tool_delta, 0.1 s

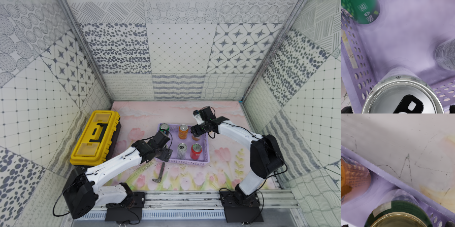R 181 778 495, -22 88 43, 89 0 45, 86. L -50 757 338, 21 88 43, 89 1 -45, 87. Camera 888, 0 78 63, 100 0 0

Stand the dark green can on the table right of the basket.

R496501509500501501501 L504502521498501501501
